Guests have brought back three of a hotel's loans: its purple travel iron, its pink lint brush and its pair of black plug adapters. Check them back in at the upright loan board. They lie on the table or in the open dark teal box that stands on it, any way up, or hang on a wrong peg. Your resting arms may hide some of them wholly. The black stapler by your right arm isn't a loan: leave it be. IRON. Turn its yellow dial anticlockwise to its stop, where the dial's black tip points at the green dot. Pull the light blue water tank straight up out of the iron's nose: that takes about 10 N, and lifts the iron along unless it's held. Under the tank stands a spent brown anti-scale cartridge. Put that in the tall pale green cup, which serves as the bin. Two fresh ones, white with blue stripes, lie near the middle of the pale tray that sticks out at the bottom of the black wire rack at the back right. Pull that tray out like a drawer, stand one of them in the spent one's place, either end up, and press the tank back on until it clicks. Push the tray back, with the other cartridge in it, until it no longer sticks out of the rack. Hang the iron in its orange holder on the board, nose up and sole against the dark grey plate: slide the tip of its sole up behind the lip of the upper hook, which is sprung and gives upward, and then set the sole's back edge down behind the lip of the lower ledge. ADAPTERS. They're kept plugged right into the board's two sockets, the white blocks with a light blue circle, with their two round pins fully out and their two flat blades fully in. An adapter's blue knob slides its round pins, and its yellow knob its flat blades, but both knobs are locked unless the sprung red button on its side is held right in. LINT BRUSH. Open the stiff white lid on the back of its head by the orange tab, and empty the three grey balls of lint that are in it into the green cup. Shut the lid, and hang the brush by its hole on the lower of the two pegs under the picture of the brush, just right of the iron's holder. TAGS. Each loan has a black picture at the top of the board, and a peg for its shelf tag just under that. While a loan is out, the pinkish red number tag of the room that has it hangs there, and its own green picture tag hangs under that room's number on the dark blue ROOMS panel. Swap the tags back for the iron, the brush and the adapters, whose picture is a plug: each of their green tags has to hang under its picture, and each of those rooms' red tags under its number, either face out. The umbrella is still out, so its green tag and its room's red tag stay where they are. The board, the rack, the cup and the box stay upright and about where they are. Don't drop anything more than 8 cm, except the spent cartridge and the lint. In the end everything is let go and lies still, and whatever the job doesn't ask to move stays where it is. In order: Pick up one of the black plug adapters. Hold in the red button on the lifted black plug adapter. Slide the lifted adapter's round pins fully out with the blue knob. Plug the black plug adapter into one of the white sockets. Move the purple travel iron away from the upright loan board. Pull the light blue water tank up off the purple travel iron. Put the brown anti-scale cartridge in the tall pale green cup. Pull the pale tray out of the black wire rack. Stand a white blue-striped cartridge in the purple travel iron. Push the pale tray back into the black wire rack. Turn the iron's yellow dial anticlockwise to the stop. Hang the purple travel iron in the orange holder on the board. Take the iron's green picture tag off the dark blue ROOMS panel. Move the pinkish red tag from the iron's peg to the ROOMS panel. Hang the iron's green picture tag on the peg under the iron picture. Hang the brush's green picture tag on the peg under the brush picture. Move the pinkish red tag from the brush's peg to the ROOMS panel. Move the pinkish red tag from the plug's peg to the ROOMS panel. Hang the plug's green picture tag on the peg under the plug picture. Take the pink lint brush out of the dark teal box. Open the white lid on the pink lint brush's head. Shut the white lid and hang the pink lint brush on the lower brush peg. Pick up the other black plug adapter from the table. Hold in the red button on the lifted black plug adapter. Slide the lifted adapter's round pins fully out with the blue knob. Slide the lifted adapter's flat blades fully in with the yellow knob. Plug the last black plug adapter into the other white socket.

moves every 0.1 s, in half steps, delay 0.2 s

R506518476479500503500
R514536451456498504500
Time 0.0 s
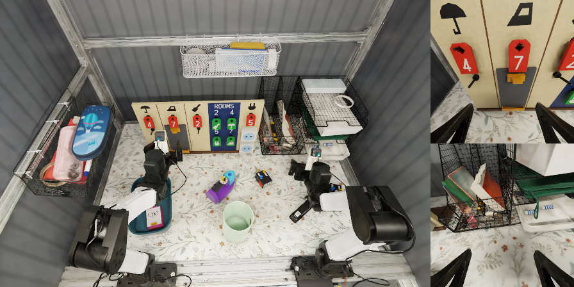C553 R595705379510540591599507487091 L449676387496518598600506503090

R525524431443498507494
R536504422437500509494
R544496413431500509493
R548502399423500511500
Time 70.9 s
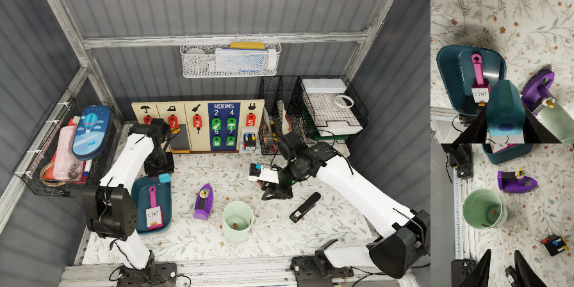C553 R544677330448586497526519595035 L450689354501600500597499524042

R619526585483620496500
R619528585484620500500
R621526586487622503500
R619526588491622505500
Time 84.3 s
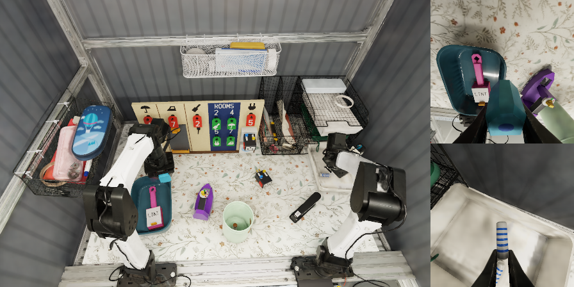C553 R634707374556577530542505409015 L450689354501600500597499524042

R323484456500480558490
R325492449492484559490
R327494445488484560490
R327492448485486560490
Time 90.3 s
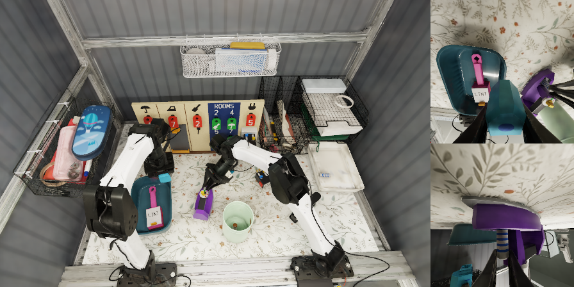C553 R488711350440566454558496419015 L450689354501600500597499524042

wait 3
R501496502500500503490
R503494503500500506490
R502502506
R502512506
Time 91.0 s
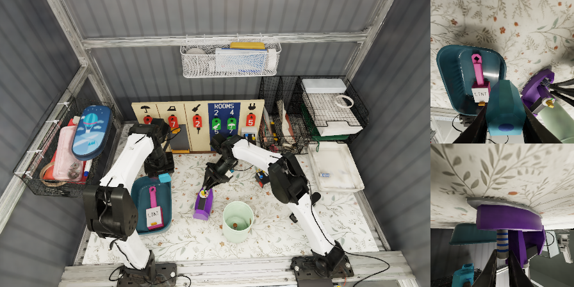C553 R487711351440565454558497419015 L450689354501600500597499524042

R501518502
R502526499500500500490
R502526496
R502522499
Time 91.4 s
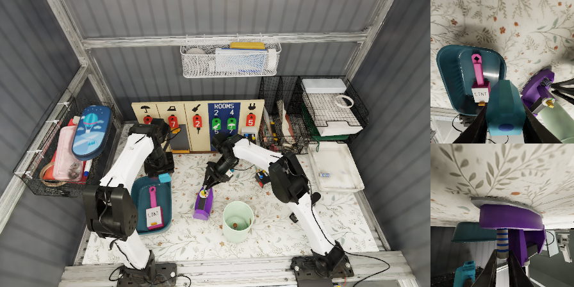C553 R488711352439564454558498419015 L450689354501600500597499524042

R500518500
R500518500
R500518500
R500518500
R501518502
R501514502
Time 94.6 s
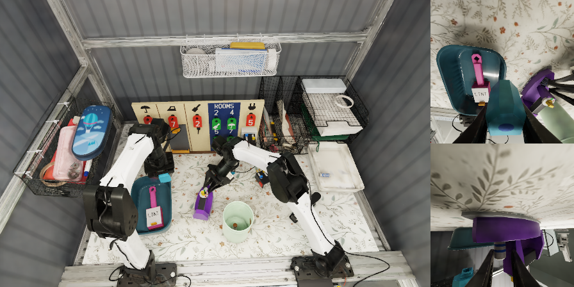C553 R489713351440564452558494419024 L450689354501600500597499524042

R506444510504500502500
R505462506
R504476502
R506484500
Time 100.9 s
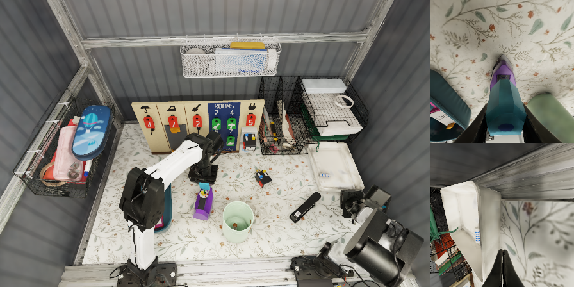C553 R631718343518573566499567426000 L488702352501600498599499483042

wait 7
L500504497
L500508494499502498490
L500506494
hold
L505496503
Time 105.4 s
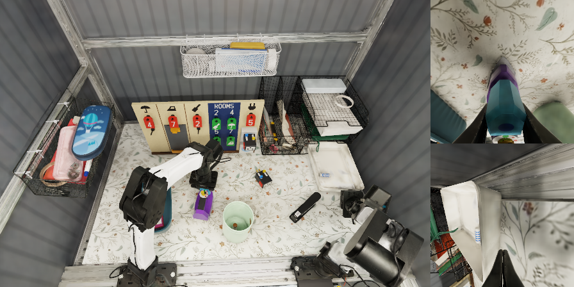C553 R631718343518574565499567425000 L488712351502600499598498482042

L494530490491498505490
L492530491491498505490
L492530491491498505490
L496524493493500504490
L499520496494500502490
L500516497497500503490
L503512500
L501512502
L500512500
L501512502
L500512500
L500512500
L500512500
L500512500
L500512500
L500510500
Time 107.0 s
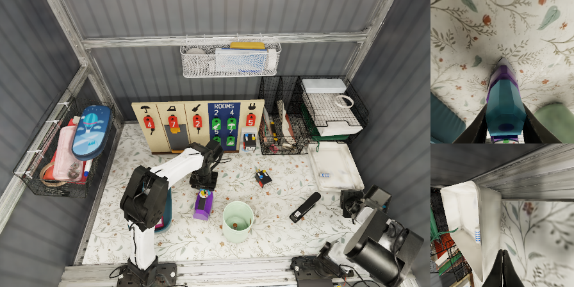C553 R631718343518574565499567425000 L488713351502600498598498482042

L500508500
hold
hold
L500502500502498499521
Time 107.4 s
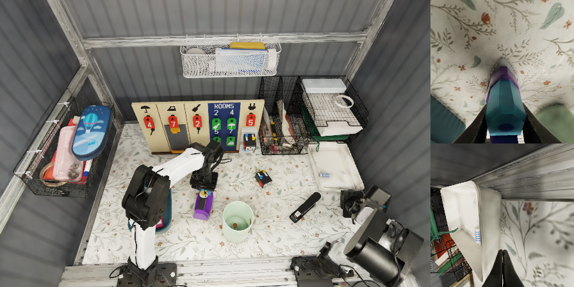C553 R631718343518574565499567425000 L488714351501600497598499482042

L500502500502498499521
L500502500502498499519
L500494500
L498488501
L498488501
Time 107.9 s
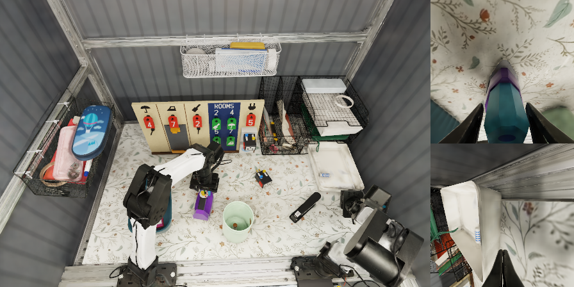C553 R631718343518574565499567425000 L488716351500600496598499482061

L497488497502500499500
L496486495500500500500
L494470492498500501500
L490454488496500501500
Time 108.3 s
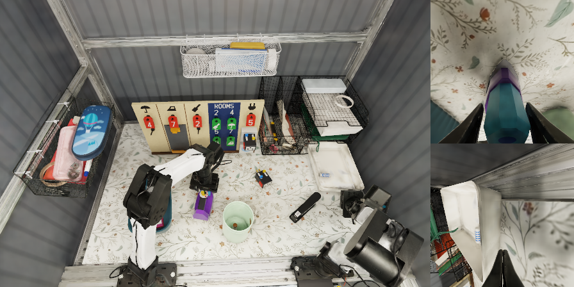C553 R631718343518574565499567425000 L488717351500600496598499483061

L488422486494504502500
L489392491496510501500
L494368490499540498500
L490362482499568498500
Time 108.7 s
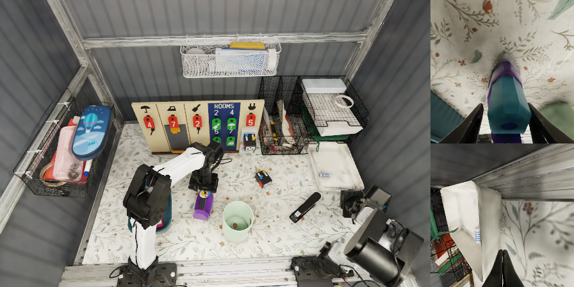C553 R631718343518574565499567425000 L488711350499600494598500482061

L488376473500600497489
L489394472502622499489
L493426470503634500486
L496446474504638499492
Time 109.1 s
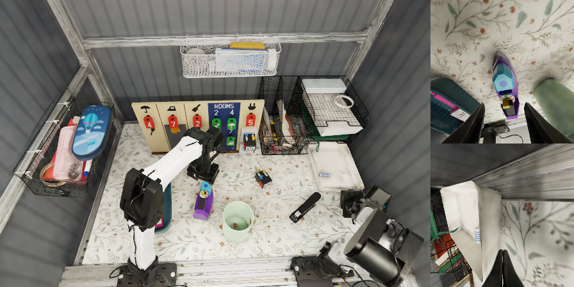C553 R631718343518574565499567425000 L488693351500600497586498449051

L494468474506640500488
L493480477507640499492
L493484477507636499489
L497486481509630498492
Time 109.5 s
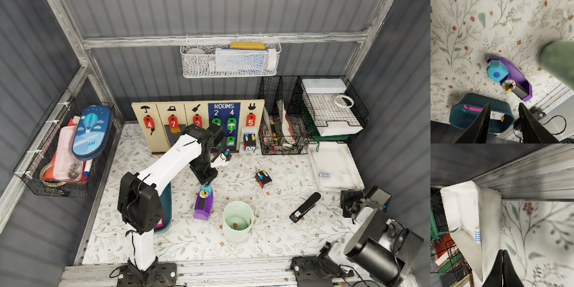C553 R631718343518574565499567425000 L488689347499600497538498408036

L504506492510600497493
L506524498510572497500
L502536496506542498500
L499536496504522499500
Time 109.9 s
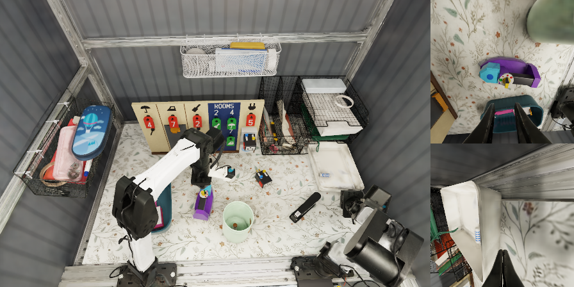C553 R631718343518574565499567425000 L487691344499600498488498401027

L502518499504510499500
L504500502506506498500
L506486508507506496500
L505486503506506495500
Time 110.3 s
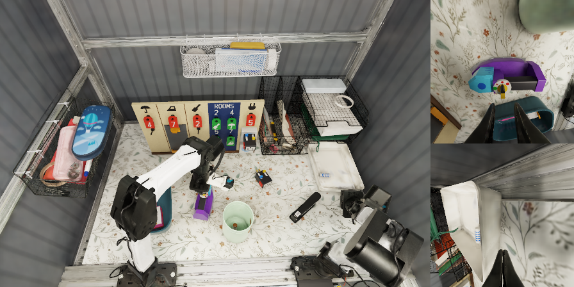C553 R631718343518574565499567425000 L486697343497600497482496402027

L504486502505506496500
L503486500505504496500
L502490499
L502496499
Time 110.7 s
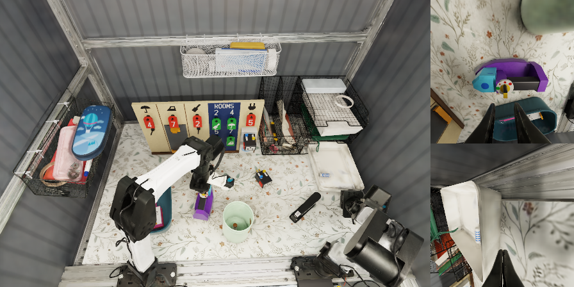C553 R631718343518574565499567425000 L487696343499600499480499402027

hold
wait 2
R503500513502502499500 L503516503
R508498528504504499500 L506528508502498499500
R513492552509506498500 L505544503
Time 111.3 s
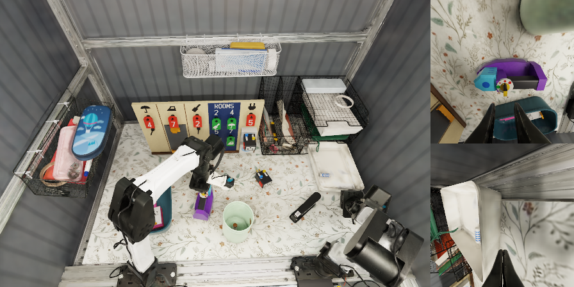C553 R631718343517574565499566425000 L487695343499600500479500402027

R520484570516506497500 L503554500500496500500
R520478588523506496500 L502548499498496501500
R520478598527506498500 L502536499
R517478604527506498500 L501522502498496501492
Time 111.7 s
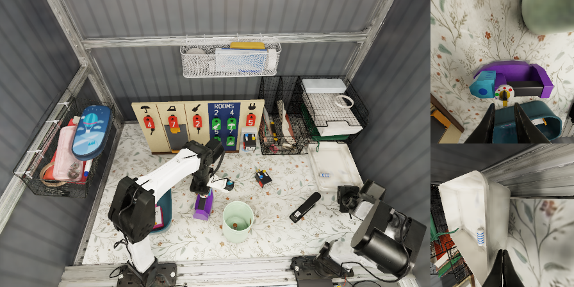C553 R631719352516572567500568427000 L487702343499600500479499402027

R518476605530504498500 L500516500497496503492
R520474607531504497500 L500510500497496503489
R518474605531504497500 L500510500497496503493
R516476605530504498500 L500510500497496503484
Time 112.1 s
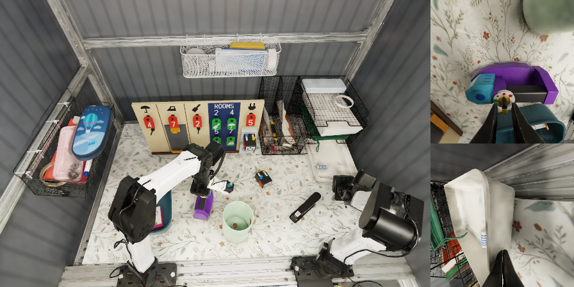C553 R631720366514567573499574433000 L487703343499600500479500402016

R513476605531504500500 L500510500497496503487
R514476603531504500500 L500510500497494503494
R512480600530504501500 L500510500497492503494
R512480600528504499500 L500510500497468503494
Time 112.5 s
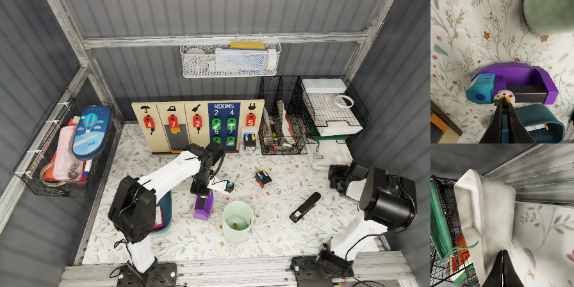C553 R631720382512559580500581441000 L487703343499600500480500402007

R510480599528502499500 L500510500497446500494
R509482594527502501500 L500510500497408500494
R510486589525502502500 L500510500497378500494
R510488573521502500500 L500510500497360500494
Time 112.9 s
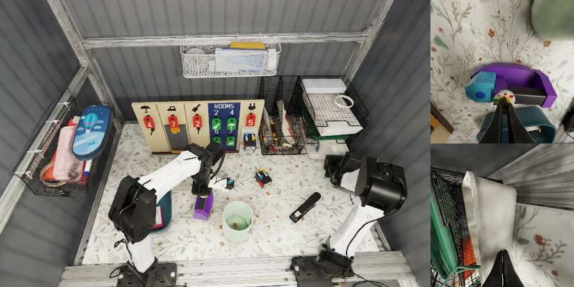C553 R631720397511550586500586450000 L487703343499600500501500400007

R508490559517502501500 L500510500497352500494
R506490544514502501500 L499510498497350500494
R505492540514502501500 L499510498497348500494
R505494527511502501500 L497510500497354500494
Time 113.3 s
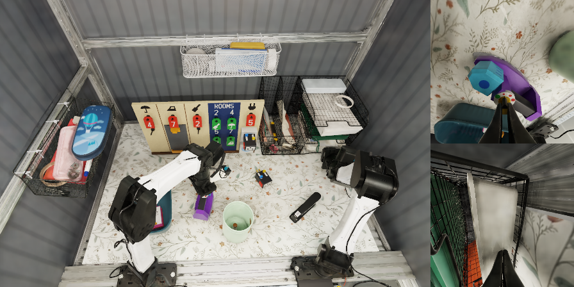C553 R632720407510544589500590456000 L487703343499600500563501422007

R504496515508504501500 L497510500497360500494
R505494506506504500500 L497510500497392500494
R504494505 L496510498497422500494
R504494505 L496510498497458500494
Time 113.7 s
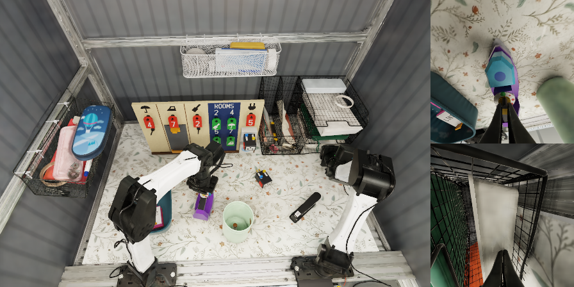C553 R632720409510542590499591458000 L487703343500600500597500477007

R504494505 L497510500498480501494
R504496505 L496510498498490501494
R503498503 L494510500
L496510498498496501518
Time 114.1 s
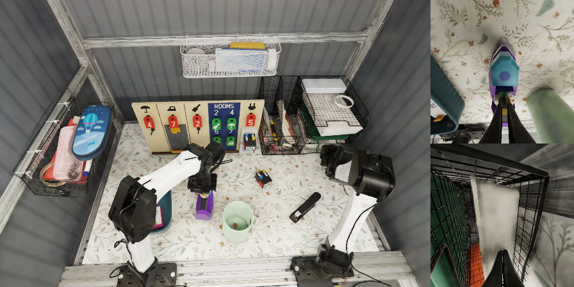C553 R632719410511541591499591459000 L488703343500600500600500492007

L496510498498496501518
L496510498498496501515
L497506500
hold
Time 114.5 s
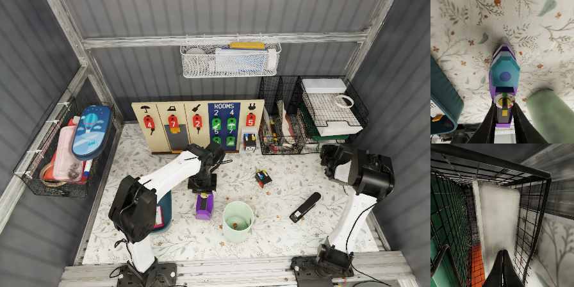C553 R633719410511540591499592460000 L487704342500600499600500494023

hold
L496498498
L495498494497502503500
L492480491
L491462489495502504500
L497444497498502501500
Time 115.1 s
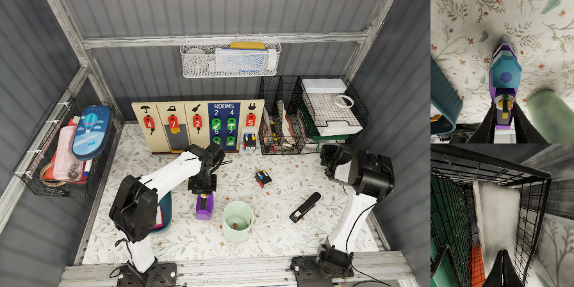C553 R633719410511540591499592460000 L487705342499600499600501494023

L504430507503502497500
L502446506
L497466497
L495482491
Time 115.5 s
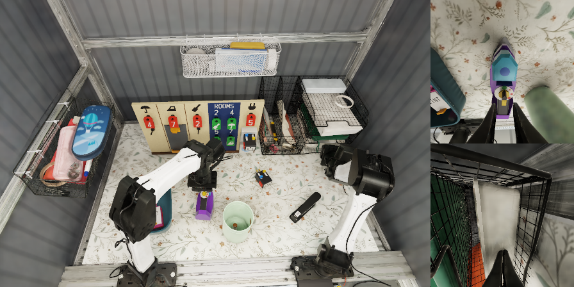C553 R633719410511540591499592460000 L488698344500600500600500494023

L495484494
L497484497
L497484497
L499484498
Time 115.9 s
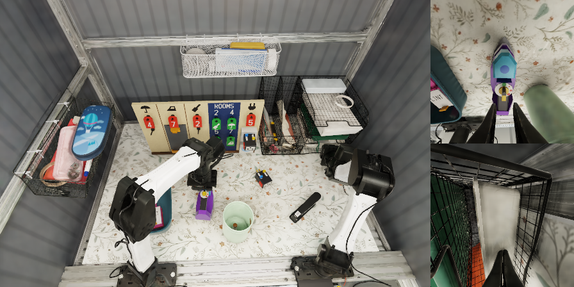C553 R633719410511540591499592460000 L488697343499600498600501494023

L500488500
L500490500
L500492500
L500494500
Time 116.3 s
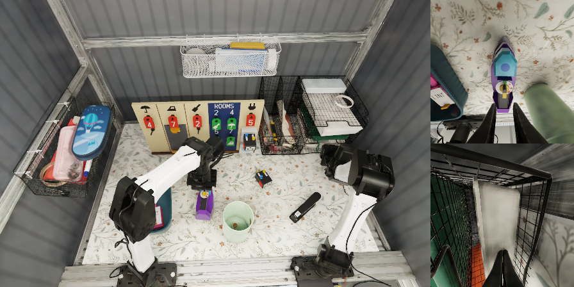C553 R633719410511540591499592460000 L487696342499600498600501494023

L501494502
L501494502
L501496502
hold
hold
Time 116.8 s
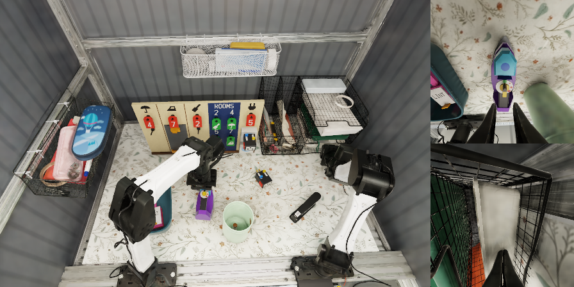C553 R633719410511540591499592460000 L487695342499600498600500494023

hold
hold
R499496483502498499500 L500506506486510502513
R497492469503496497500 L498510510474520504513
R497492434 L505526537464526504529
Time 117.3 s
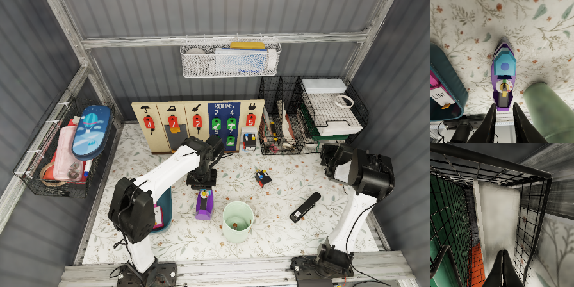C553 R633719410511540591499592460000 L487695343500600499600500493029

R496486409506496498500 L507548557454528508523
R506472411507500496500 L504564544462520508516
R510466428507502496500 L500568521474512506500
R504466462509500495500 L491548487481506506500
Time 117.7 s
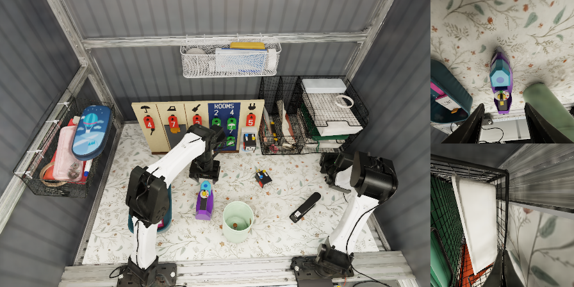C553 R631724397510544589497590456000 L491698355499599487598498482060

R501468483509498495500 L491530484487502506500
R500468494509498495500 L494530484487502506500
R502470496509498495500 L494530484487500506500
R502472496507498496500 L493530485487500506500
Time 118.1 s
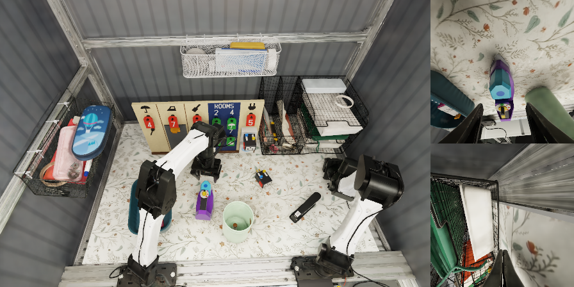C553 R632723393511543589497590457000 L490700355499599484598498480062

R503472495507498496500 L493530485487500506500
R505474496506500498500 L493528485490500506500
R503482497 L495520488491500505500
R499494498 L498508494
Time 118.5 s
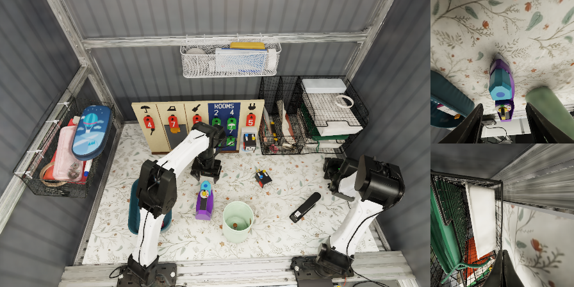C553 R632720393511541591499591459000 L490703354497598480598499480062

R499504498
R499506498
R499504498 L501496502
R499504498 L501496502
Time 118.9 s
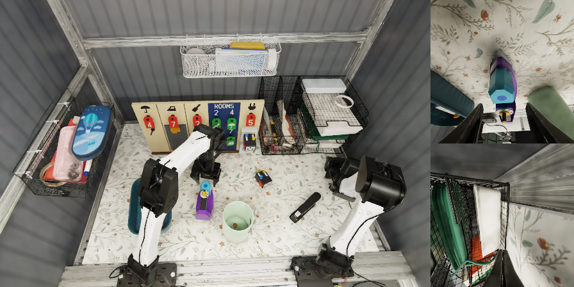C553 R632719393511540591499592460000 L489704353496597478598500480062

R499504498 L500496503
L500496503
L500496503
L501496502
L501496502
L501496502
R500504500 L502514506504488499500
R503504500 L503530510506476498500
R490498498497502497514 L501550504506478498500
R479494497496502493505 L497560500504482499500
R449480493495500488500 L497546500506490498500
R425464495496500483500 L498528501506494498500
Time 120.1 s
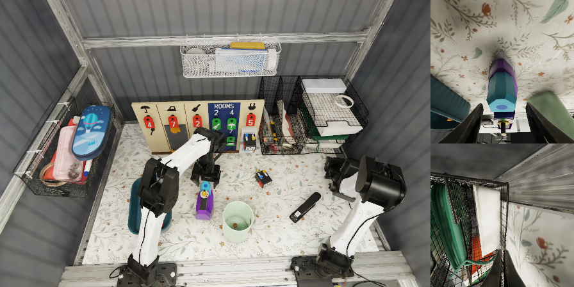C553 R631719392512541591499591459007 L489711351495597476599501486062

R411454494495498478506 L500510506507496496492
R413456493493500477507 L500500506507496496492
R410460487491502474507 L500498506506496498488
R405462484488502471505 L500494503506496498492
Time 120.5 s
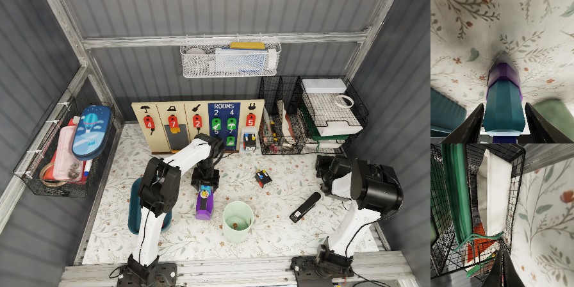C553 R615712392510540591509591460003 L488715350495597476599501487055

R395460482486500468500 L500494503506496498460
R395454482487500466500 L498494504505496496460
R398454479487502464506 L498494501503496497460
R401452482488502461506 L497492500502498499460
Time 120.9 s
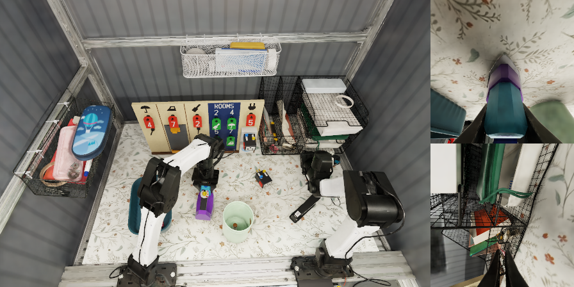C553 R594702391509539592524588460006 L488715350496597476599501488042

R400442488491500458506 L494476492498498501460
R400434490495500457500 L491458487
R399430489496498456506 L490430495504498502490
R399430489496496456500 L490402503508498501490
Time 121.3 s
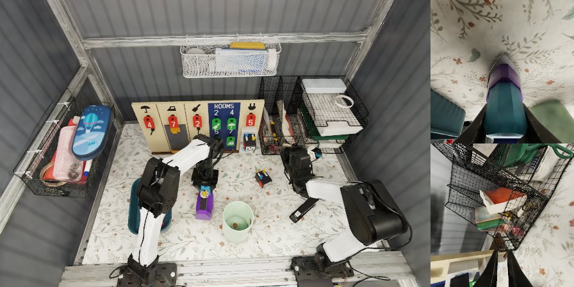C553 R572693389508539592541583461014 L488715350496597477599501489042

R408434491498496457505 L495390528540496498490
R418438493499496459500 L498390547570494496490
R431454493499498462505 L496400548588492496490
R435468495496498461500 L501416554597492496490
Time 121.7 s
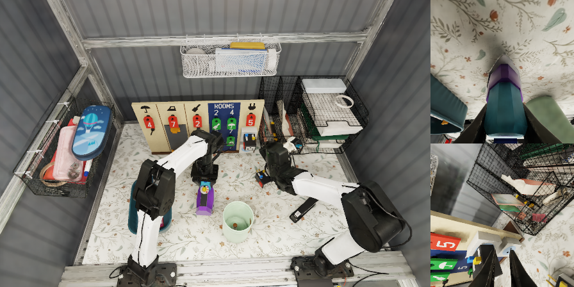C553 R551680388506535594557576468020 L488704354499600491600500492042

R442480497495498460505 L510430568598494495490
R445482497496498459500 L512432585604494493490
R436474499500494450506 L502422601610494490490
R422466501505490444505 L495406612617494487490
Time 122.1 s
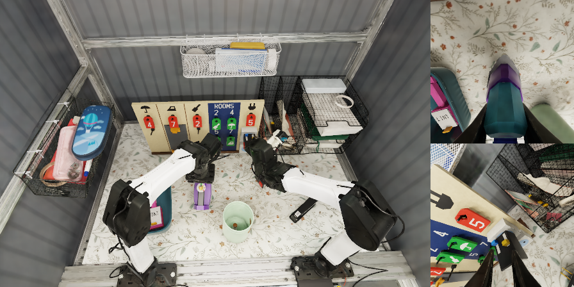C553 R539674387506533594569567473026 L485697355499596529600503493042

R395476513512480427513 L480388619622496486490
R378492520518474414511 L469374624623498484490
R405542533519474418513 L449366625620498484490
R436576542520478428507 L429358626620496484490
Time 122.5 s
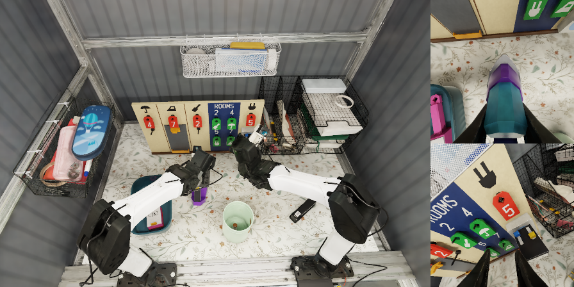C553 R522670387503526596588545485041 L480696360503577564600503492042

R477582541516486447506 L412358622615494487490
R497580537513492463500 L403358614610494488490
R504566533511494475500 L420380610593496489490
R503556531510494484500 L443402609577496489490
